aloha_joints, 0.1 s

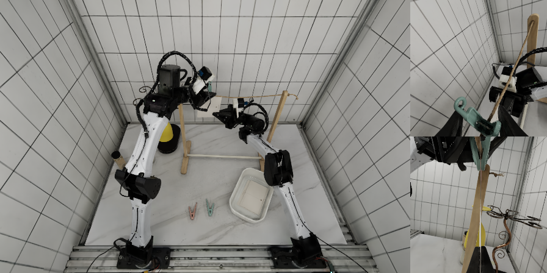R joints 17 158 138 81 -67 49, 510 18 313, -10 94 34, 99 5 15, 1. L joints -18 121 150 -47 36 32, 488 45 452, 55 -80 -25, -82 -46 -34, 38. Camera -117 67 896, 64 0 -76, 0 -100 0
[-0.323, 2.119, 2.615, -0.817, 0.622, 0.551, 0.42, 0.293, 2.757, 2.405, 1.409, -1.168, 0.857, 0.01]

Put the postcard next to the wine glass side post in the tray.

[-0.322, 2.117, 2.621, -0.826, 0.622, 0.551, 0.35, 0.291, 2.760, 2.412, 1.395, -1.183, 0.863, 0.00]
